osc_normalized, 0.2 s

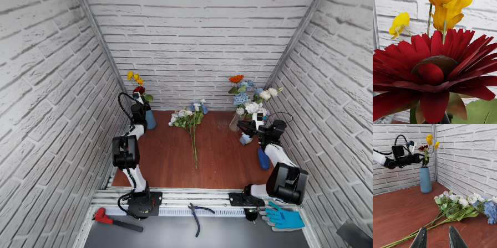R 349 -252 306, 46 89 -1, 89 -46 -2, 20. L 570 372 298, 99 13 7, 12 -99 12, 3. Camera -131 64 894, 63 0 -78, 1 -100 1

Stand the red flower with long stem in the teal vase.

[0.000, 0.000, 0.000, 0.000, 0.000, 0.000, 0.56, 0.031, -0.016, -0.129, 0.022, 0.052, -0.001, 1.00]
